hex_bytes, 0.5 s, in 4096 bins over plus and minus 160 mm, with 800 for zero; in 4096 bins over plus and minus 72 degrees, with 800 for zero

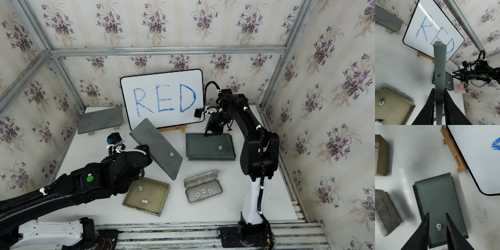R 93 708 563, -49 87 10, 23 2 97, 25. L -150 571 377, 17 42 89, 75 -64 16, 12. Camera 863, 0 76 65, 100 0 0

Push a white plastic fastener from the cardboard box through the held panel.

7FD7FE803800800800B8B7FC8087FE7FF802E76FFF
